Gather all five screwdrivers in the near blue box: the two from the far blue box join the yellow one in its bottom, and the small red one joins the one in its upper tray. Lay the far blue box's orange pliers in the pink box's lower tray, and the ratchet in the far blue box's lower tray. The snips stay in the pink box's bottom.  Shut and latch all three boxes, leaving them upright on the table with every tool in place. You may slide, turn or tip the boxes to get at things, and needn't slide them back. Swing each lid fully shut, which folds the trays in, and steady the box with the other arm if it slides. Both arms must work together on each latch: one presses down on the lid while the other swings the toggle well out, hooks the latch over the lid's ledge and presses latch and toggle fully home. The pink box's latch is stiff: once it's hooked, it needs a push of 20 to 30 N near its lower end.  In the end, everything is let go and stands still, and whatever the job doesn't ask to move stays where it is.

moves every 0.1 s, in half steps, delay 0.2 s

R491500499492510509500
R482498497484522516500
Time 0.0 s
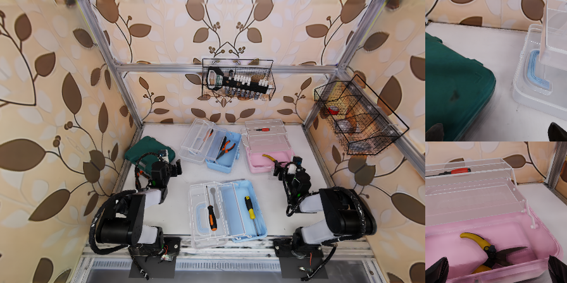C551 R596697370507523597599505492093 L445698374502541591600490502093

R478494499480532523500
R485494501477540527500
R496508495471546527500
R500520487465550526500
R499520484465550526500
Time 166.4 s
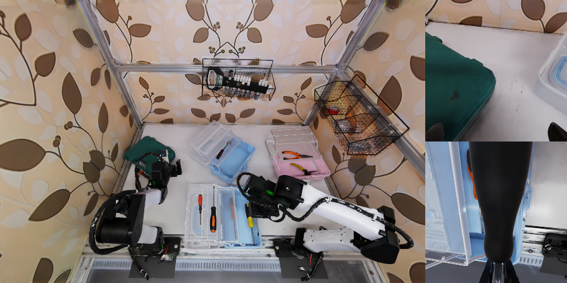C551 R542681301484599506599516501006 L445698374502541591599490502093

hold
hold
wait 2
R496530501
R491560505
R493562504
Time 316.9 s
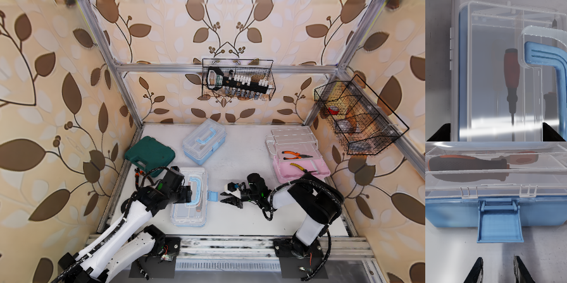C551 R511709328407536503504501600025 L467691326519587545598480498077

L474562446469502514490
L474562446467502515490
L474562446467502515490
L474562446467502515490
L474562446469502514490
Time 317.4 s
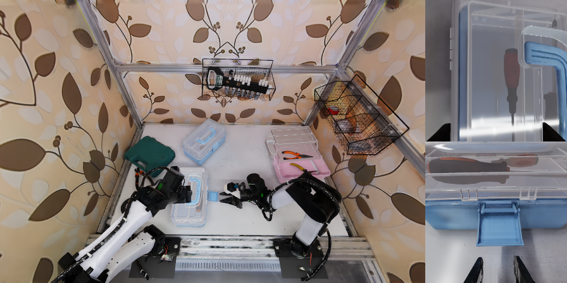C551 R510709328406535503504501600025 L467691326519587545598480498077

L474562446467502515490
L474562446467502515490
L474562446469502514490
L474562446469502514490
R503518501 L474562446467502515490
R503532501 L474562446467502515490
R491532503499498498500 L474562446469502514490
R480518502 L474562446467502515490
R464496506505498503500 L474562446467502515490
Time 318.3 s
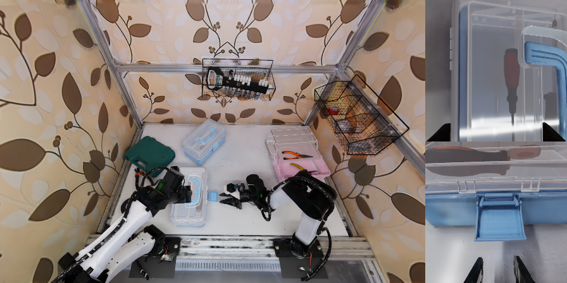C551 R510713327407536502504503600025 L467691326519587545598480498077

R455486511506500506500 L474562446467502515490
R465472516506504504500 L474562446469502514490
R480464515505506503500 L474562446469502514490
R490452516503506501500 L474562446467502515490
R494440515503506501500 L474562446467502515490
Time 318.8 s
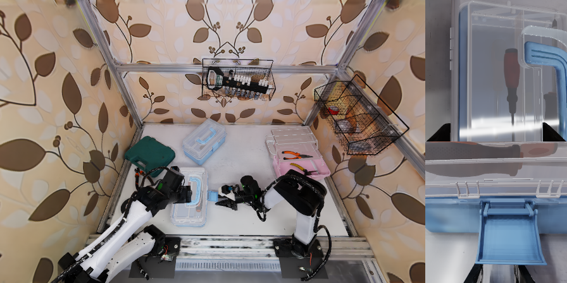C551 R504714326407536499500503600025 L467691326519587545598480498077

R494436513 L474562446469502514490
R495440510 L474562446467502515490
R492448509 L474562446467502515490
R492452507499504496500 L474562446467502515490
R485458507499504496500 L474562446467502515490
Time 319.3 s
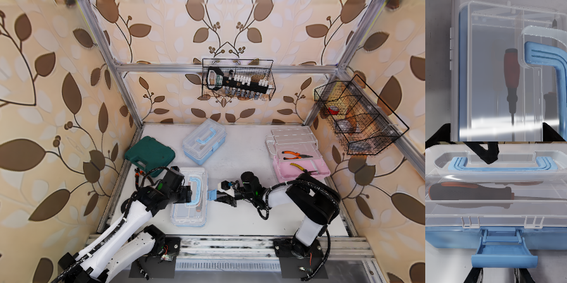C551 R503704327406534501501501600025 L467691326519587545598480498077

R482462508 L474562446467502515490
R479472507499504496500 L474562446467502515490
R478476509501506497500 L474562446469502514490
R476480510501506497500 L474562446469502514490
R476482510502506499500 L474562446467502515490
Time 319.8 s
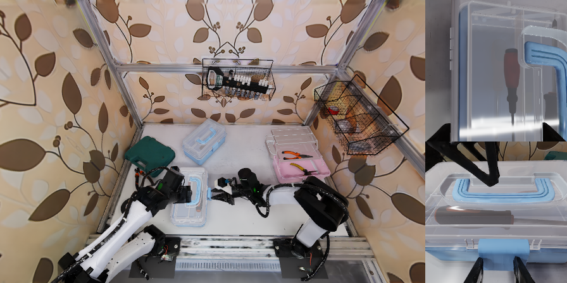C551 R499698327406535499500502600025 L467691326519587545598480498077

R483484512502506499500 L474562446467502515490
R492492513501506497500 L474562446469502514490
R504486513501506497500 L474562446467502515490
R511476513 L474562446467502515490
R510464511501506504500 L474562446467502515490
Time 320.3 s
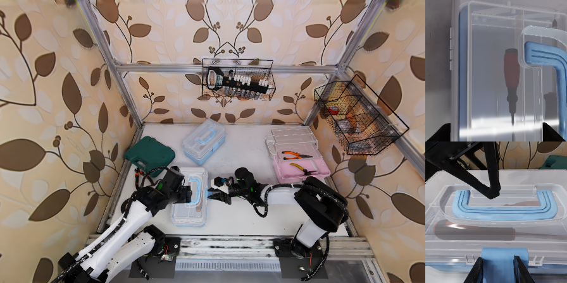C551 R496696327406535500500502600025 L467691326519587545598480498077

R506450511503504509500 L474562446469502514490
R497448511503504516500 L474562446467502515490
R491452511502504518500 L474562446467502515490
R482460510503502516500 L474562446467502515490
R478468509504502513500 L474562446469502514490
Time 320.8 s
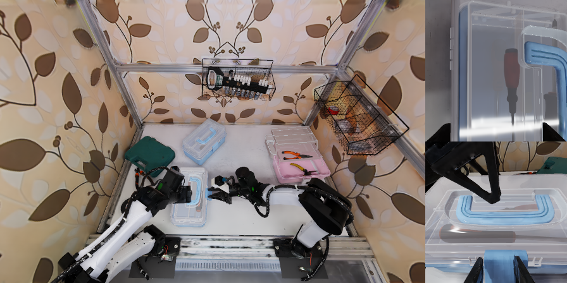C551 R496693326406534500501503600025 L467691326519587545598480498077

R482478510503502508500 L474562446467502515490
R487480511504502505500 L474562446467502515490
R491488511504502505500 L474562446467502515490
R493496511506502504500 L474562446469502514490
R495506510504502505500 L474562446469502514490
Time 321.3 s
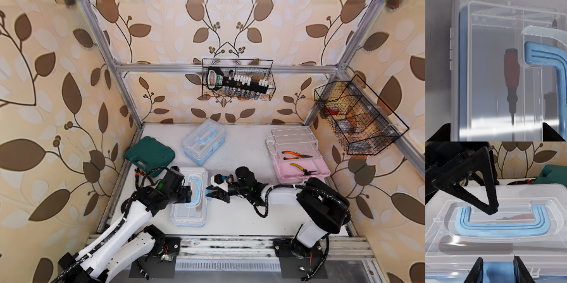C551 R494691327404529501502503600025 L467691326519587545598480498077

R497510509504502505500 L474562446467502515490
R498504507504502505500 L474562446467502515490
R501506504 L474562446469502514490
R503508503 L474562446467502515490
R503510503 L474562446467502515490
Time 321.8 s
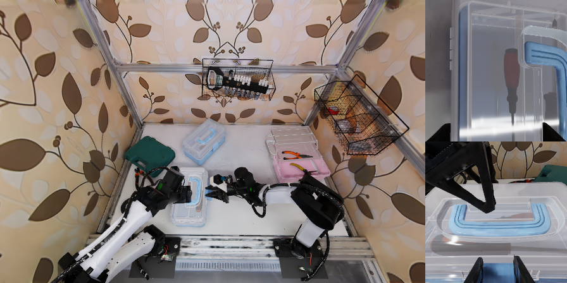C551 R493693328404528501502503600025 L467691326519587545598480498077

R505514503 L474562446467502515490
R505514503 L474562446467502515490
R507516502 L474562446469502514490
R507514502 L474562446467502515490
R507512502 L474562446467502515490
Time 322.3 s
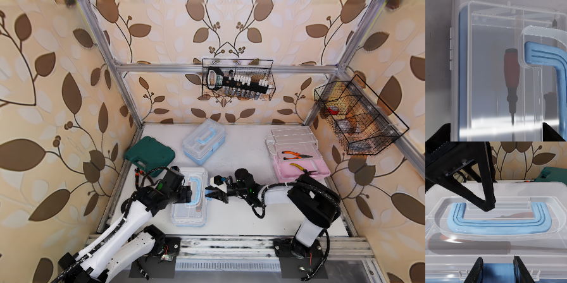C551 R493694328404527501502501600025 L467691326519587545598480498077

R505508503 L474562446467502515490
R505504503 L474562446469502514490
R505504503 L474562446469502514490
R505506503 L474562446469502514490
R505504503 L474562446467502515490
R505504503 L474562446467502515490
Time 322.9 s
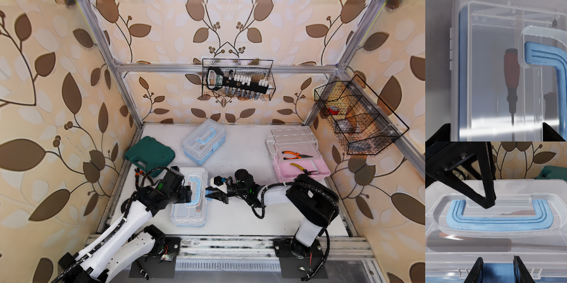C551 R493695328404527501502501600025 L467691326519587545598480498077

R503504501 L474562446469502514490
L474562446467502515490
L474562446467502515490
L474562446467502515490
L474562446469502514490
R517498501499502492500 L477554455473502513490
R532498502499502485500 L477546463478502509490
R544506500501502483500 L479548463476502510490
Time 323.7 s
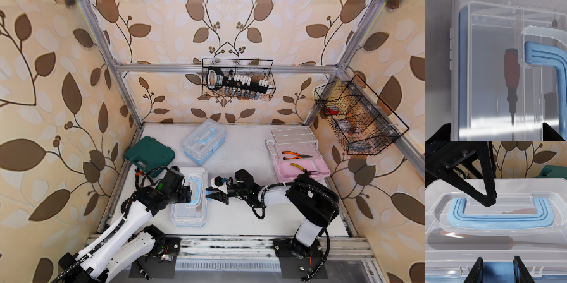C551 R493695328404527501502502600025 L467691326519587545598480498077

R548512499503500484500 L479548463476502510490
R540530495503498489500 L479548463477502512490
R534542493502496493500 L479548463477502512490
R512540492504494499500 L479548463477502512490
R492536496505494503500 L479548463477502512490
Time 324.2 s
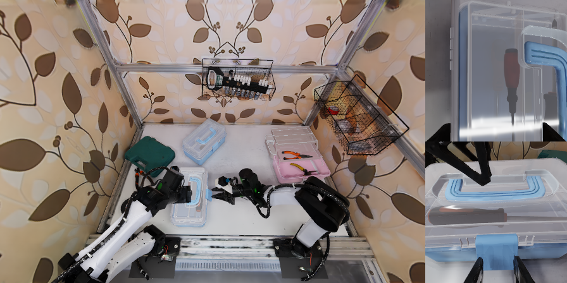C551 R501699328407536503505504600025 L467691326519587545598479498077

R478518499508494504500 L479548463477502512490
R473502502511494507500 L479548463477502512490
R469488502511496509500 L479548463477502512490
R466486505511496509500 L479548463477502512490
R465482509511498507500 L479548463477502512490
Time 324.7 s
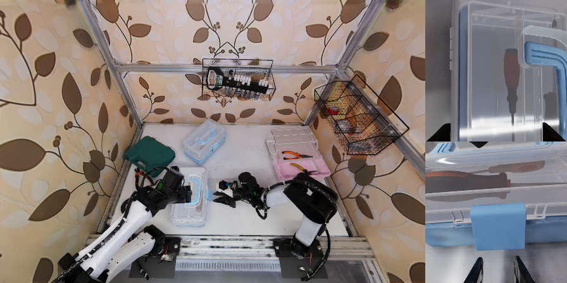C551 R502709327408539502504506600025 L467691326519587545598479498077

R466478513511500507500 L479548463477502512490
R467472509511498509500 L490542463478504505490
R465464503513494513500 L503536463478508499490
R463456497513492515500 L513530464479512494490
R461448496514490516500 L522524465482514489490
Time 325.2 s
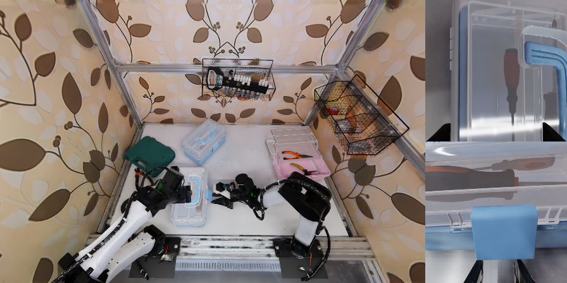C551 R499711327408540501503505600025 L467691326519587545598479498077

R458442495515488518500 L533518466482518483490
R456438494515488520500 L544512468484520478490
R461442496515490520500 L544512467482520478490
R465444495513488519500 L552510466483522474490
R468450494512490517500 L559506468484524472490
